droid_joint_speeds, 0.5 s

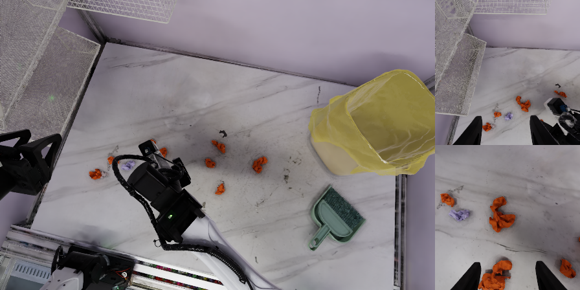R joints 60 125 104 -33 12 15, 306 171 118, 47 40 -79, 66 -75 1, 59. L joints 3 63 93 -67 -2 0, 279 321 389, 80 5 -59, 6 -100 -1, 47. Camera 234 1 770, 25 6 -97, 22 -98 0

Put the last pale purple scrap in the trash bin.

[0.14, 0.42, 0.49, -0.05, -0.01, -0.04, 0.31, 0.00, 0.00, 0.00, 0.00, 0.00, 0.00, 0.50]
